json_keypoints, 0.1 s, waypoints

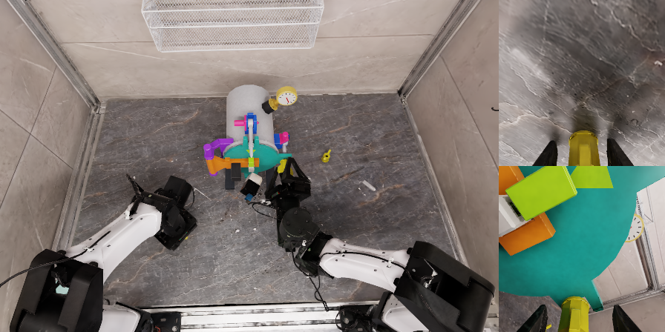R 348 -72 207, 100 -2 -1, 0 -42 91, 54. L 234 215 18, -1 -3 -100, 74 -67 1, 38. Camera 33 30 838, 45 -2 -89, -4 -100 0
{"right": {"points": [227.8, -68.9, 207.9, 347.9, -55.8, 173.4, 347.7, -87.2, 240.8]}, "left": {"points": [235.4, 218.1, 138.4, 255.3, 195.7, 18.6, 212.2, 234.4, 18.2]}}

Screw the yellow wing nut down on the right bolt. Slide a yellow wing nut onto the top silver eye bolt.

{"right": {"points": [227.9, -68.8, 207.3, 347.9, -65.0, 192.7, 347.8, -77.9, 220.3]}, "left": {"points": [234.7, 216.3, 138.7, 244.9, 204.8, 18.7, 222.6, 224.9, 18.6]}}
